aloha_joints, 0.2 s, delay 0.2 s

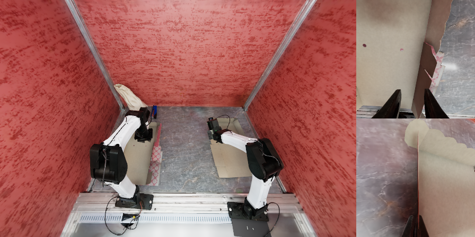R joints 24 116 72 -14 27 1, 466 -181 43, 63 -22 -74, 13 -92 38, 2. L joints -3 98 82 -74 0 -13, 309 290 124, 0 -1 -100, 18 -98 1, 30. Camera -43 67 800, 63 4 -77, 8 -100 1
[-0.046, 1.706, 1.431, -1.292, 0.002, -0.231, 0.34, 0.419, 2.016, 1.265, -0.239, 0.465, 0.019, 0.02]

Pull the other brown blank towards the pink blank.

[-0.046, 1.706, 1.431, -1.292, 0.002, -0.231, 0.35, 0.534, 2.064, 1.418, -0.376, 0.415, 0.205, 0.00]
